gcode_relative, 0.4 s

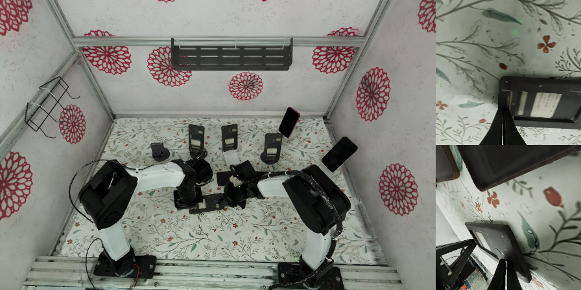R 246 -5 20, -3 70 -71, -23 -70 -68, 1. L 220 115 21, -2 3 -100, 27 -96 -3, 1. Camera -148 -35 867, 63 5 -78, 6 -100 -2

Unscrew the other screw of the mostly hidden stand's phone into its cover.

T1 G91 G1 X0.0 Y0.0 Z0.0 A0.0 B0.0 C0.0 S2.0
T2 G91 G1 X0.5 Y-0.5 Z6.6 A-0.2 B0.4 C16.6 S0.0
